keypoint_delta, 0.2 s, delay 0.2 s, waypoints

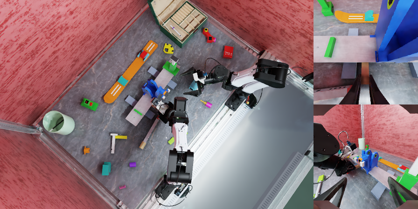R 143 1178 351, -98 6 -18, -18 -1 98, 90. L 11 1268 243, -58 70 41, 59 0 81, 15. Camera 1323, 0 98 20, 100 0 0

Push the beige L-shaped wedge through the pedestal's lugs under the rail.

R500499500500502500500501500 L507494508522497524504503508
